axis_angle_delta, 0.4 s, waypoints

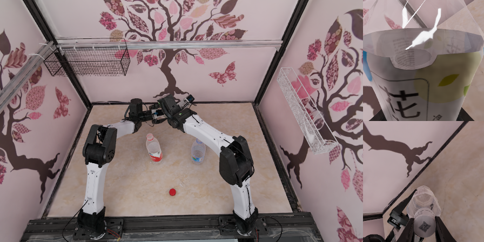R 471 -16 227, 81 4 -58, -42 -65 -63, 29. L 547 28 133, 40 -89 -21, -74 -18 -65, 59. Camera -141 -46 881, 64 -1 -77, -2 -100 -1

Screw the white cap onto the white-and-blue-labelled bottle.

right position: 0.3 -0.4 -0.3; rotation: 0.59 0.27 -0.76 24.8; gripper: 1.8
left position: -0.6 -1.2 1.4; rotation: -0.23 -0.78 -0.58 2.5; gripper: 4.8
